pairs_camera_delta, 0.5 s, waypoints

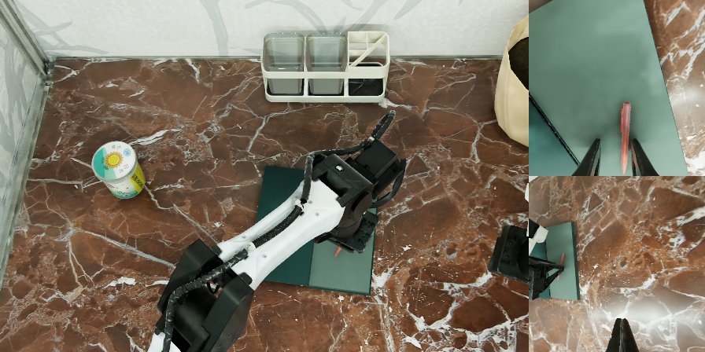R 337 108 909, -16 1 99, 94 29 15, 0. L 129 99 1080, 9 35 93, 86 44 -25, 29. Camera 1043, -8 -44 -90

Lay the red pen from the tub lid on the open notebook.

R: position x=+0 y=+0 z=+0 | L: position x=-7 y=-16 z=-57 rotation rx=-0.3 ry=+1.8 rz=-0.5 grip=+1
